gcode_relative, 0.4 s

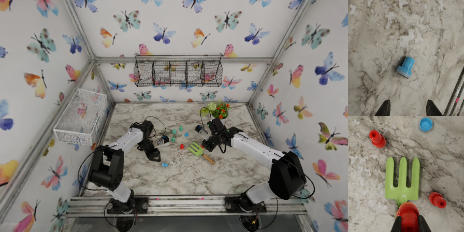R 294 -117 114, 29 30 -91, 74 -67 2, 17. L 223 160 90, -19 -42 -89, -83 -41 37, 42. Camera -128 75 887, 64 -1 -77, -1 -100 1

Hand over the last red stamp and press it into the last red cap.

T1 G91 G1 X17.1 Y-46.2 Z-8.9 A0.3 B-0.2 C-1.4 S0.0
T2 G91 G1 X-6.4 Y-10.8 Z-11.6 A1.1 B-6.0 C-10.1 S42.5
